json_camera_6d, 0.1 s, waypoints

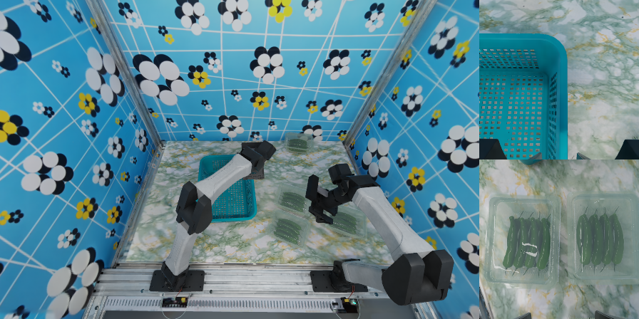R 322 214 783, -38 48 79, 35 -72 60, 73. L 56 85 887, -3 12 99, 100 -4 3, 40. Camera 875, -1 -64 -77
{"right": {"position": [0.322, 0.214, 0.783], "rotation": [-0.855, -0.507, -0.110, 0.349, -0.719, 0.601], "gripper": 0.073}, "left": {"position": [0.056, 0.085, 0.887], "rotation": [-0.046, -0.992, 0.116, 0.999, -0.043, 0.032], "gripper": 0.040}}

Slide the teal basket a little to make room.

{"right": {"position": [0.323, 0.212, 0.783], "rotation": [-0.851, -0.513, -0.108, 0.359, -0.720, 0.593], "gripper": 0.073}, "left": {"position": [0.058, 0.102, 0.910], "rotation": [-0.041, -0.995, 0.096, 0.999, -0.039, 0.021], "gripper": 0.041}}
